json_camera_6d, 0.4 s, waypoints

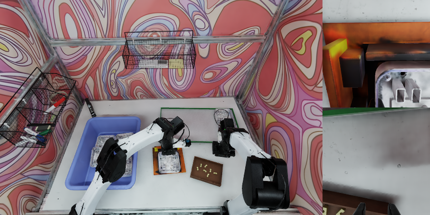R 299 243 860, 2 56 83, 99 10 -10, 23. L 43 236 878, 14 65 75, 7 75 -66, 2. Camera 873, -3 -66 -75
{"right": {"position": [0.299, 0.243, 0.860], "rotation": [0.139, -0.824, 0.549, 0.990, 0.102, -0.098], "gripper": 0.023}, "left": {"position": [0.043, 0.236, 0.878], "rotation": [0.987, -0.148, -0.059, 0.072, 0.747, -0.661], "gripper": 0.002}}

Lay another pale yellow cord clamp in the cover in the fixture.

{"right": {"position": [0.278, 0.296, 0.824], "rotation": [0.158, -0.787, 0.597, 0.987, 0.115, -0.109], "gripper": 0.024}, "left": {"position": [0.043, 0.236, 0.878], "rotation": [0.987, -0.147, -0.060, 0.071, 0.747, -0.661], "gripper": 0.000}}
